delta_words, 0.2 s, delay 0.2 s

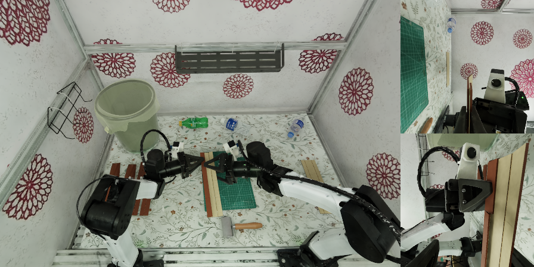R 28 666 384, -94 29 16, 30 95 4, 76. L -11 700 446, 94 6 34, 6 -100 1, 4. Camera 878, -1 77 64, 100 2 0

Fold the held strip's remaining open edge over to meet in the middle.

R left 3 down 23 near 18 tipnear 5 ccw 3 tipright 24 open 1 L right 5 down 2 near 3 cw 1 tipleft 5 close 4
